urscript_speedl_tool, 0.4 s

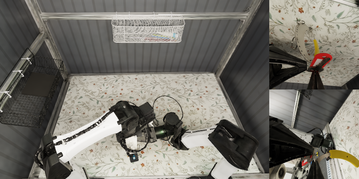R -7 703 286, -97 2 -24, -8 92 39, 2. L -37 682 288, -5 99 15, -97 -1 -23, 2. Camera 884, -1 77 63, 100 1 0

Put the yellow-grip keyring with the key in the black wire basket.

speedl(in_tool([-0.003, 0.007, 0.001, 0.01, -0.01, -0.44]), a=5) # right
rq_move(215) # right
speedl(in_tool([0.000, -0.001, 0.000, 0.00, 0.00, 0.00]), a=5) # left
rq_move(255) # left
